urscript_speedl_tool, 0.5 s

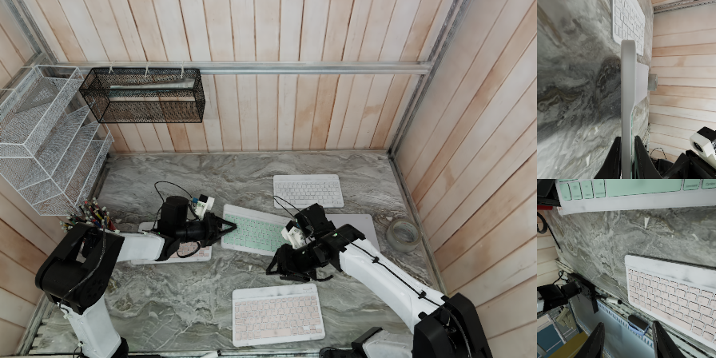R 22 763 310, -64 77 -2, 77 64 0, 41. L -109 812 470, 87 37 31, 39 -92 2, 12. Camera 908, 0 78 63, 100 0 0

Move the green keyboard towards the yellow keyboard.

speedl(in_tool([0.000, 0.000, 0.000, 0.00, 0.00, 0.00]), a=5) # right
rq_move(141) # right
speedl(in_tool([0.009, -0.071, -0.024, 0.47, 0.01, 0.15]), a=5) # left
rq_move(169) # left
